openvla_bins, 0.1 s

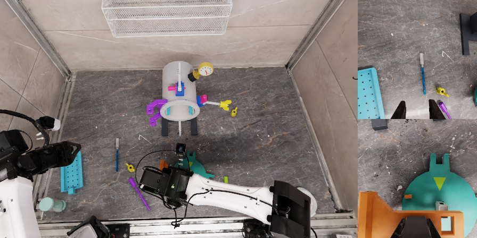R -3 193 739, 4 -3 100, 99 13 -3, 24. L -343 96 661, 23 -13 96, 95 -17 -25, 24. Camera 838, 0 -45 -89

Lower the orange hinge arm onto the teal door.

128 128 128 128 128 128 35 128 128 128 128 128 128 66
